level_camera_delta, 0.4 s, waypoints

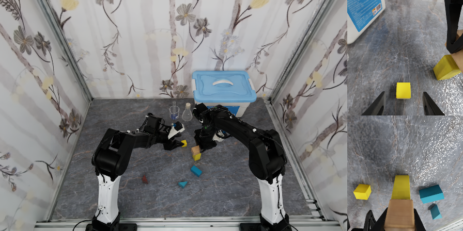R 130 816 466, -16 98 -8, 37 -1 -93, 29. L 35 846 533, 84 51 20, 23 -1 -97, 52. Camera 905, 0 77 63, 100 0 0

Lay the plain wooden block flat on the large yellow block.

R499506502501500499494 L500500500500500500499
